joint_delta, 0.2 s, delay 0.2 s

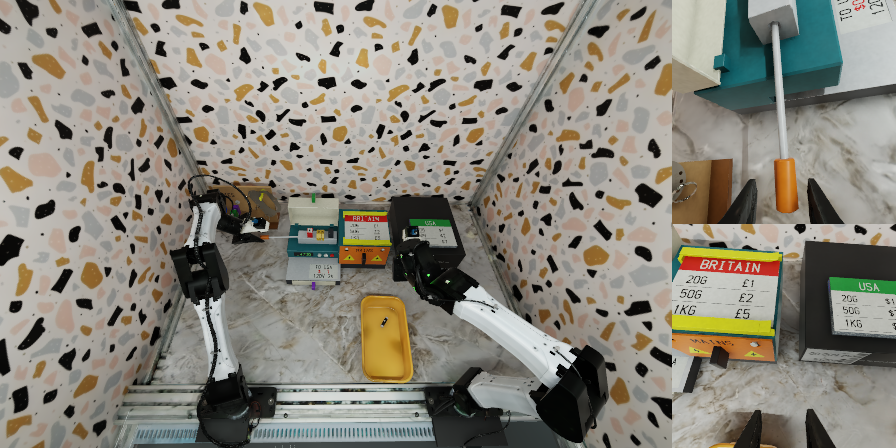R joints 36 74 60 -33 26 23, 329 -155 213, 76 2 -65, 3 -100 2, 30. L joints 13 141 130 -80 44 114, 489 303 110, 16 -68 -72, -96 7 -27, 35. Camera -100 59 905, 63 -2 -78, -1 -100 2

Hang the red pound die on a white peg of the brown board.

R565614568570581551499 L507477535432502496501
